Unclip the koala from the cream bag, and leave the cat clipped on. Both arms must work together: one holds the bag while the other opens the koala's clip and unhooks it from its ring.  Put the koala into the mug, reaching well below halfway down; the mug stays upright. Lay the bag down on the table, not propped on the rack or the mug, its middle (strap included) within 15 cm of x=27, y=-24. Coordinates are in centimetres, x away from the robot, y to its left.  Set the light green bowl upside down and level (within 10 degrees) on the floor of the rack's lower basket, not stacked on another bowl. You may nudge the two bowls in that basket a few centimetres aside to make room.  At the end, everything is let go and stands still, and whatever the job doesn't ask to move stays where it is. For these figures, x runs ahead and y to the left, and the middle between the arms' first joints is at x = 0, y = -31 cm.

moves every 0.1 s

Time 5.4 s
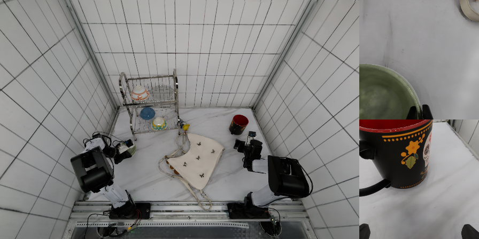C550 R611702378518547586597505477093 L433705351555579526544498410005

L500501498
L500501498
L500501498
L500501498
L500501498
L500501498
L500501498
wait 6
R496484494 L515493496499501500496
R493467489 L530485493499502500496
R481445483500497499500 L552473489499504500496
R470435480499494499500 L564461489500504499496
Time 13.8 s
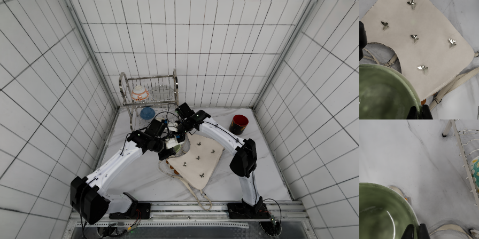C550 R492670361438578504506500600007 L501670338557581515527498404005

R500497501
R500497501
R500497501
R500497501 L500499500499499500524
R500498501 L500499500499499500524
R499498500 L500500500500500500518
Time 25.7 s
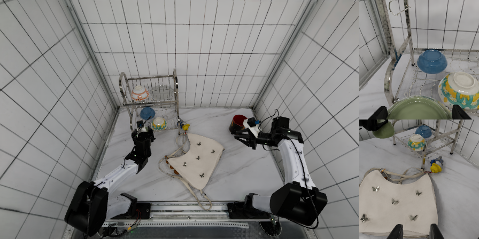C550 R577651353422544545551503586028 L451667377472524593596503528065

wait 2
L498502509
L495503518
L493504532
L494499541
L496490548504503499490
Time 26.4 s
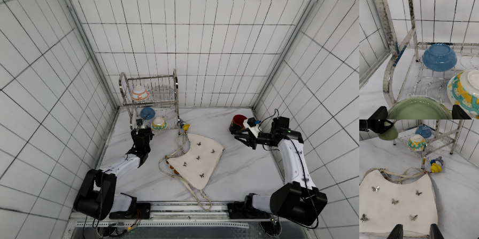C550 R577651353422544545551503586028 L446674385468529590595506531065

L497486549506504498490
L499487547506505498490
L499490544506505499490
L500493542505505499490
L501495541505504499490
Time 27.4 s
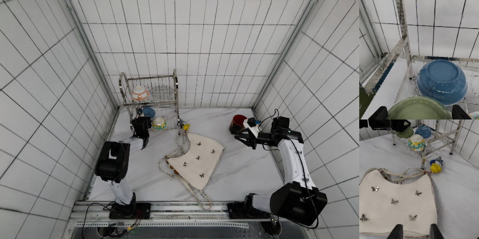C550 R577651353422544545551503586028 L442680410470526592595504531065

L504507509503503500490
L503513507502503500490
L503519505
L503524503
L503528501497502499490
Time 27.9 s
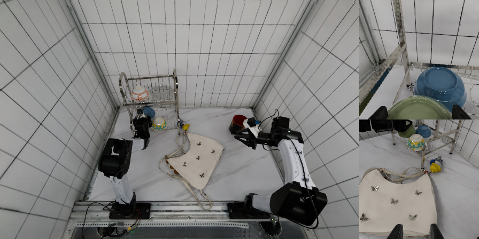C550 R577651353423544545552503586028 L442679413470519594595502530065

L502530499495502499490
L502533498493502499490
L502529497493502500490
L502514499496502499490
L503506500498502499490
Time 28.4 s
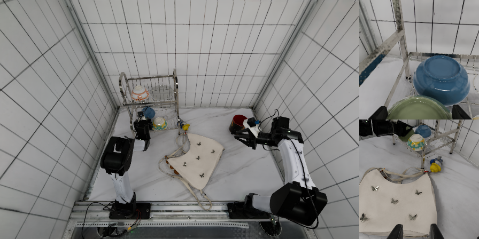C550 R577651353423545545552503586028 L442686412470522593595503530065

L502506500498502499490
L502507500498502500490
L503507500498502500490
L502506500498502500490
L502506500
L502506500
L502506500
L502506499
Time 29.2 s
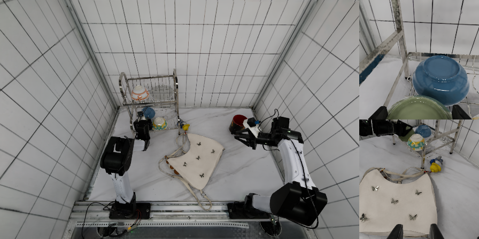C550 R577651353423545545552503586028 L442686413471522593596503529065

L502506499
L502506500
L502506500
L501505499
L501505499
L501505499
L501505499
L501505499
L501505499
L501505499
L500505499
L500505499
L500504499
L500504499
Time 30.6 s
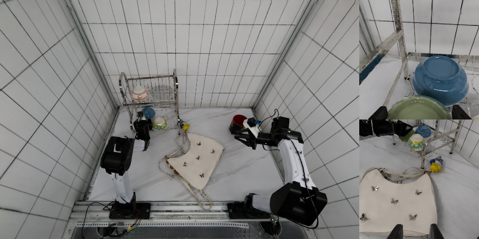C550 R577651353423545545552503586028 L442686413472522593596502529065

L500504499498500500514
L500504499498500500512
L500504499498500500510
L499495501
L499495501
L499496501
L500490497
L501485494
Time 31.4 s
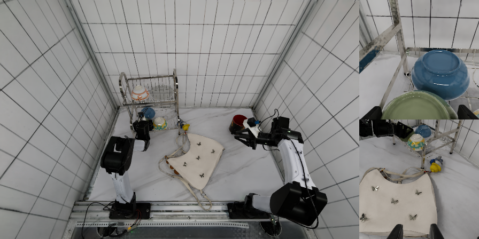C550 R577651353423545545552503586028 L442689412472525593596504528076

L503479486
L505473478
L511469465503498500500
L516466457506498499500
L519466450506498499472
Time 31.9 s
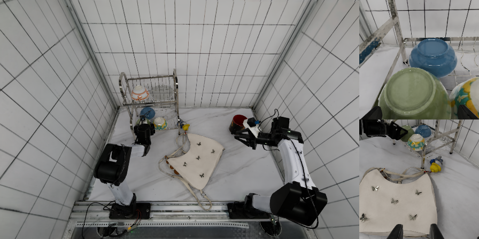C550 R577651353423545545552503586028 L448687400475530592597506524070

L520467449505499499472
L533475456498506499466
L547485462491512500481
L559501474485518500490
L565514482480520501500
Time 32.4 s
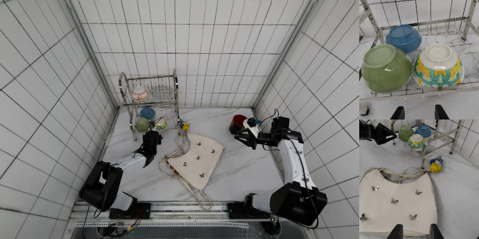C550 R577651353423545545552503586028 L467685383491542590599509506030

L569517492479522500500
L573518497479523500500
L575521497479524500500
L575522496479524500500
L571517494480523499500
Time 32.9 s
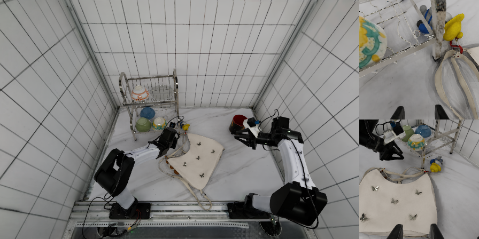C550 R577651353423545545552503586028 L496698380515569571595508471030

L567512493482522498500
L553505492487518498500
L542500493490514498500
L526495496496509498500
L516490501500505498500
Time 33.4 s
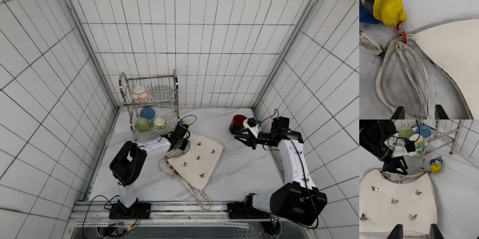C550 R577651353423545545552503586028 L512705376527581552589501453030

L509487504503502497500
L508485507504501497500
L508484509505501497500
L508483510506501497500
L508484510506500497500
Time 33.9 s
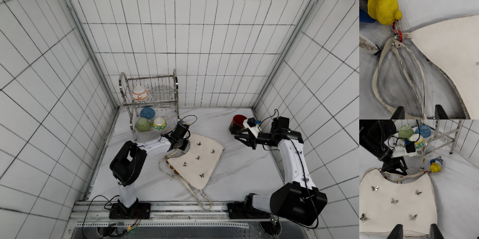C550 R577651353423545545552503586028 L513704376528582551588500452030

L506487508505500498500
L505491506504500498500
L503493504
L501496502
L500497501
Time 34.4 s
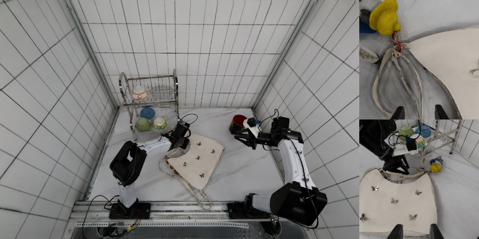C550 R577651353423545545552503586028 L515702377530579553587500451030

L499498500
hold
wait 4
L500508498
L502516497
L501526497
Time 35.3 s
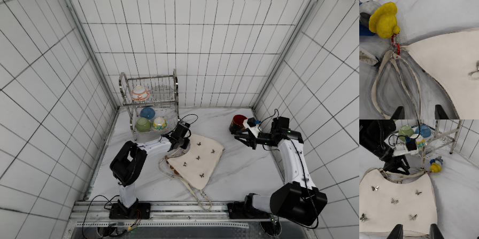C550 R577651353423545545552503586028 L516702377531578554587500451030

L500535497
L499538498
L498541499
L498536498
L498529499
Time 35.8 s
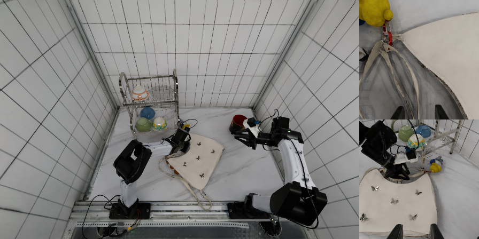C550 R577651353423545545552503586028 L516711377531578554587500451030

L498522499
L498518499
L497518497497499501500
L496519496497499502500
L495520495496499502500
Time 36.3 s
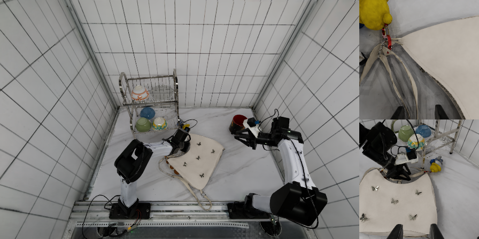C550 R577651353423545545552503586028 L516711378532576556587499451030

L495520495496499502500
L496518496496499502500
L497511497497499501500
L499507498
L499504498
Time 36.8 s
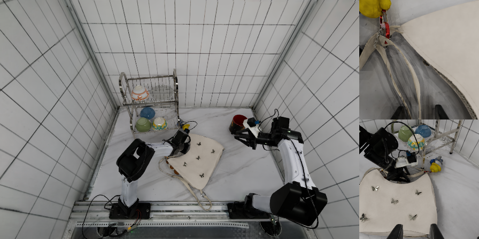C550 R577651353423545545552503586028 L515715377530578555588500452030

L499503498
L499502498
L499502498
L499502498
L500501499
L500501499
hold
L500501499500501501470
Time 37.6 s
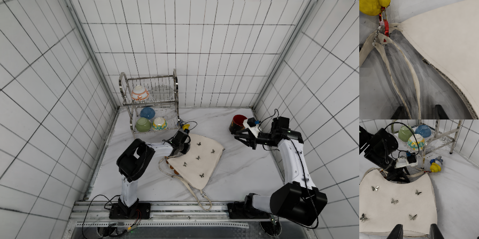C550 R577651353423545545552503586028 L515715377530578554588500452022

L500501499500501501470
L501501498500501500487
L500501498500500501489
L500501498500500501489
L500501498499500500489
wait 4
L502492498499501500490
L503483498499502500490
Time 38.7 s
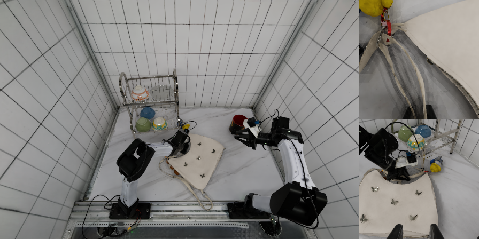C550 R577651353423545545552503586028 L515716377530578554588500452011

L506472497500507500490
L508461497500511500490
L512453497501519499490
L516446501502525496490
L518443505504529493490
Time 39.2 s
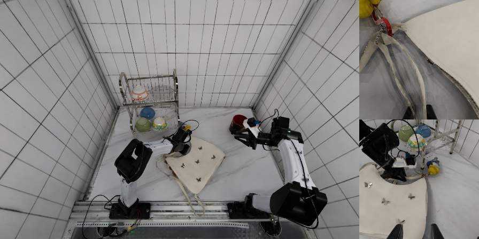C550 R577651353423545545552503586028 L516713372533585542578501437011

L518440509506530491490
L517441510508531491490
L518442508508532490490
L519446505508534490490
L518450503507534491490
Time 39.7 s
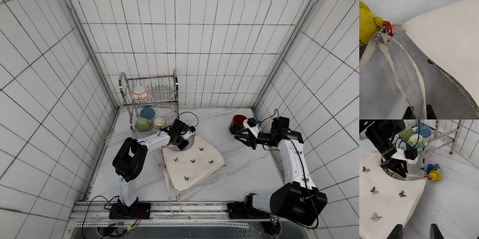C550 R577651353423545545552503586028 L520702372548584526552497415011

L517457501506534492490
L515464499504534493490
L512469495503534493490
L509469492502533493490
R493506499501501501493 L507466488502533494490
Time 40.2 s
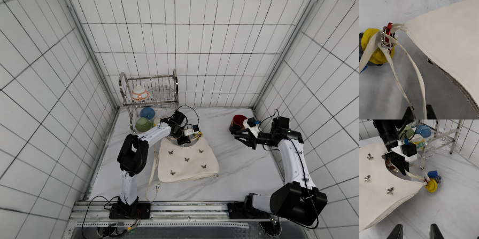C550 R577651353423545545552503586027 L524696371556582506516496401011

R486513497503502502493 L506464485502533494490
R477521494506504504500 L502462480502533497490
R473523495509505504500 L497463475501532500490
R473523499511507505500 L492463471502529505490
R475519504512508505500 L488462467503527508490
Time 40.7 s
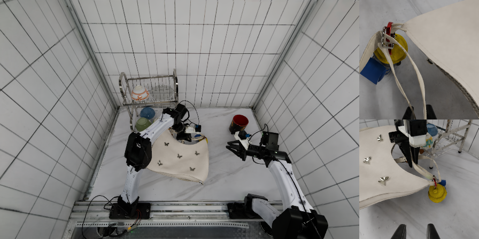C550 R566665344421539548553504585022 L524686367553584489480500402011

R475517507513509505500 L484463466503523511490
R475514509514510506500 L481465468504519513490
R473511513515511506500 L480472475503513511490
R472507518516512507500 L479478482502508509490
R473499526516513507500 L483485489501504506490
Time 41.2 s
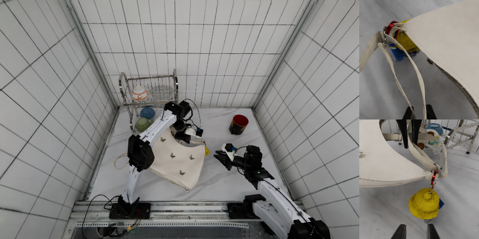C550 R553679341421532552555500583022 L520678358540590482461499408011

R475492532517514508500 L488486494502502503490
R482484534516513508500 L493487497
R488480531515512507500 L495486498
R496474523514510507500 L496486498
R499473516513507506500 L496485497
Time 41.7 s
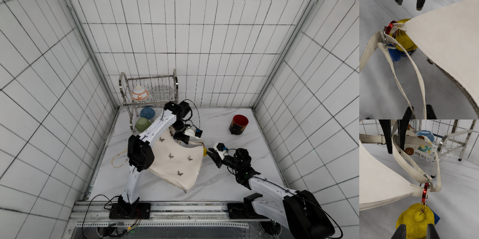C550 R545682348425525561562495578022 L519678357537591482460498408011

R500480511509505504500 L497486498
R500487508506504503500 L497487499
R500490506504503502500 L498490499
R500492505504503502500 L498491499
R500493504503502502500 L499492500
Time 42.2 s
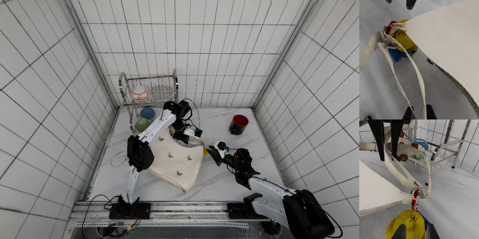C550 R545679350426520565565493576022 L518676357537591482459499409011

R499495503 L499494500
R500497501 L500497501
hold
hold
hold
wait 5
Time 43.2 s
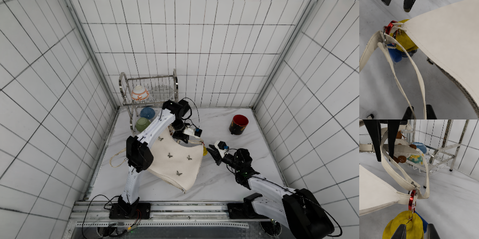C550 R545677350427517566566493575022 L518674356538591483459500409011

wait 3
R497504501
R493506502498501501500
R489508504497501501500
R487508506497502502500
R489503510499502502500
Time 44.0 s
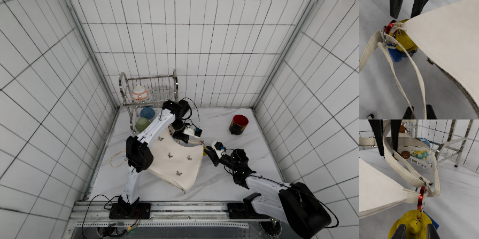C550 R542682350426521564565496576022 L518674356538591483459500409011

R491497513502502502500
R494492513503502502500
R493488513504502503500
R494487510505501503500
R496488508504501502500
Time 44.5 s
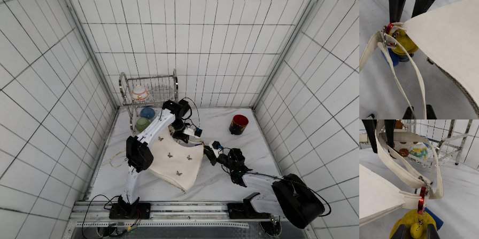C550 R540683352427521565566497575022 L518674357538591484459500409011

R498489507504501502500
R497489506503500502500
R497489505503500502500
R497490505503500502500
R498491504503500501500
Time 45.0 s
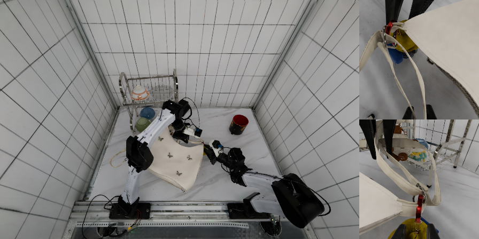C550 R540681353427519566567496575022 L518674357538591484459500409011

R499495503
R499498501
hold
hold
hold
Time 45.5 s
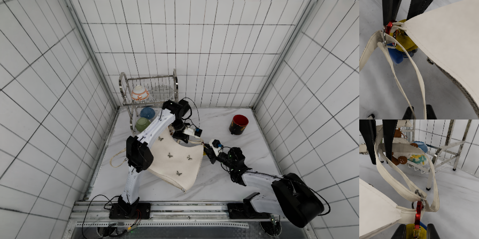C550 R539680354427518566567496575022 L518674357538591484459500409011

R500501500500500500478
R500501500500500500478
R500501500500500500493
hold
hold
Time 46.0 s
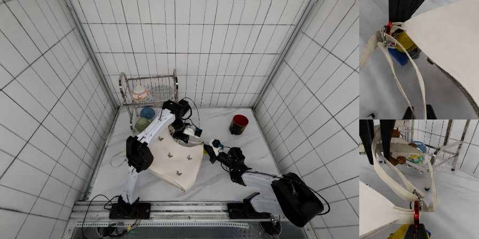C550 R539680354428518567567495574003 L518674357538591484459500409011

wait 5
R501500499502500497498
R502499499504500493498
R503498499507501489498
R504497499510502485498
R504496500508502484498
R505495502506501484498
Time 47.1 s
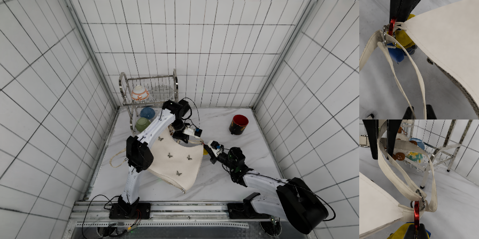C550 R540680354430521569566481573003 L518674357538591483459500409011

R505494503503500485498
R506494504502500486498
R506494505504501486498
R506494506507502485498
R507495508509503484498
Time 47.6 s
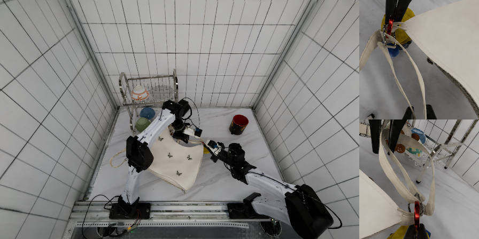C550 R541679355434530569561468573003 L518674357538591484459500409011

R509497509510503483498
R508497509511503483498
R507495509511503484498
R506495508509503486498
R506495508508503489498
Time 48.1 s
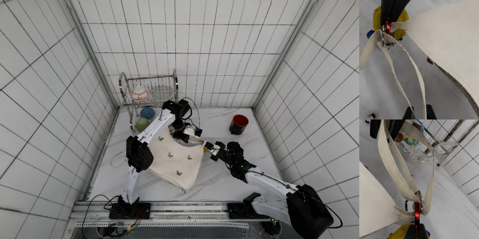C550 R542679357439534572554451568003 L518674357538591484460501409011

R506495506505503492498
R506495505504503495498
R505495505502503497498 L499500498
R505495505502503498498 L499500498
R505495505502503498498 L499500498
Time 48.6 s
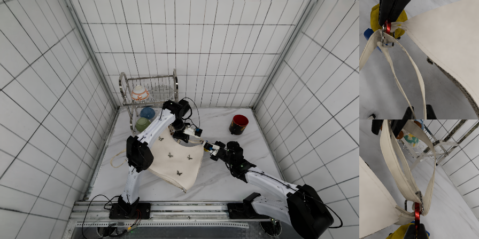C550 R543679357441534573551446567003 L518674357538591484460501408011

R504495504502503499498 L499500498
R503496503501503499498 L498500498
R503496502 L498500498
R502496502 L498500498
R502497502 L499500497
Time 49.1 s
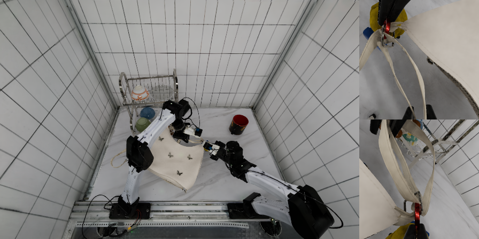C550 R543679357442535574551445566003 L518674357538591484460501408011

R502497502 L499500497
R502497502 L499500497
R501497502 L498500498
R501498502 L498500498
R501498502 L498500498
R501498502 L498500498
R501498502 L498500498
R501498501 L498500497
R501498501 L498500497
R501498501 L498500497
R501498501 L498500497
R501498501 L498500497
L498500497
L498500497
L498500497
L498500497
R500498502502497503498 L498501497
R499498502503493504498 L498500497
R497498502503487507498 L497501496
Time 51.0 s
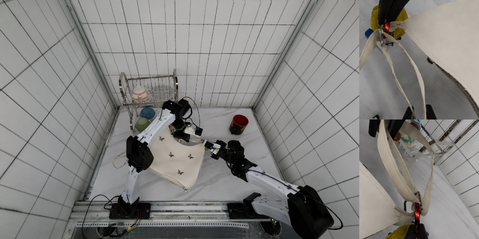C550 R544678359441533573552446566003 L520674359541590486460504408011

R495499501504483509498 L494502494497500503490
R493500500505481509498 L493502493497500504490
R492500498505480509498 L492503491496501505490
R492500496504483507498 L492503489495501505490
R493499495504486506498 L493502488495501505490
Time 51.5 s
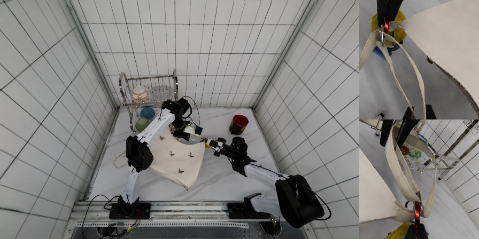C550 R544678361426524563545449573003 L520674360542590488461506408011

R494499494503490503498 L493503488494501505490
R495500493502492502498 L493503487494501505490
R495502493501494501498 L492505487494501505490
R495503493501495501498 L493506488493500505490
R495504494501495500498 L493507488493500505490
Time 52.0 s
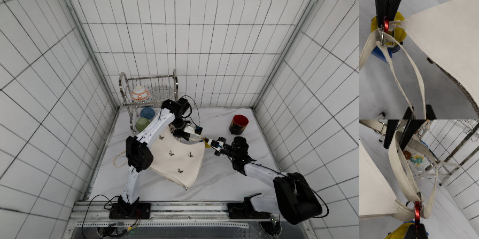C550 R543677361423521560543449574003 L520673360541590488460506409011

R496504494501496500498 L493506488494500505490
R496503495500497500498 L494506489494500504490
R497501496 L494504490495500504490
R498501497 L495504491495500503490
R498501498 L495504491495500503490
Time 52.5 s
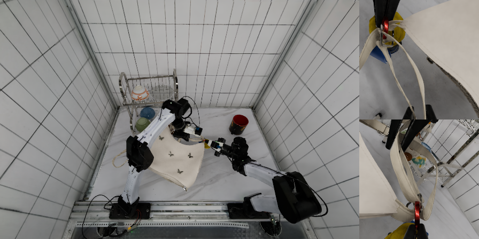C550 R543677360421521558542448575003 L519674359540591486459504409011

R498501498 L495504492496500503490
R499502499 L493502493496499503490
R499502499 L493501494496499503490
L493500494496499502490
L493500494496499502490
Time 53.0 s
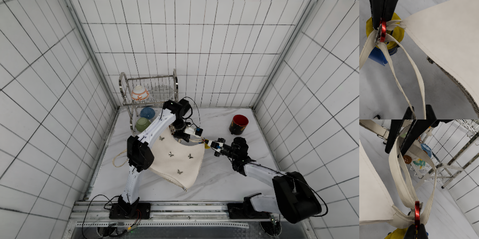C550 R543677359421520557541448575003 L520674358539591485459503409011

L494500494497499502490
L494500495497499502490
L494500495497499502490
L494499495497499502490
L495499495497499502490
L495499494497499502490
L496499494497500502490
L496499494497500502490
L496499494497500502490
L496499494497500502490
R501501501499497501498 L496499494497500502490
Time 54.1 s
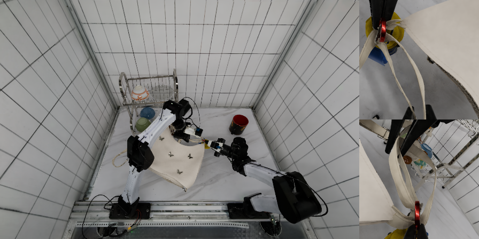C550 R542677359421521557541449575003 L519675358539591485459503409011

R500501501498494503498 L496499493497500502490
R500501501497489505498 L495499493497500502490
R499501501495485506498 L496499494
R499500500494483507498 L496499493
R499500499494482507498 L496499493
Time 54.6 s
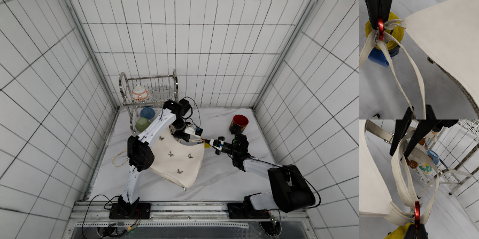C550 R543677360413518546534453582003 L519675359538591486459503409011

R498500498496481507498 L496499491497500501491
R497500498498480506498 L496499491497500501490
R497500497500480506498 L496500491497500501491
R498499497501481506498 L496499492497500501491
R499497497502484505498 L496498492
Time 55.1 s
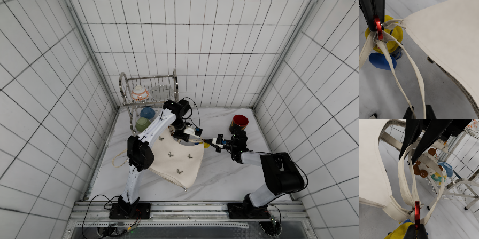C550 R542679361405513527519458589003 L519675359538591485460501408010

R500495498503487504498 L497496493
R500494498502491503498 L497496493
R501495499502494502498 L497497494
R501497499501496502498 L498499494
R502499500500497501498 L498500494
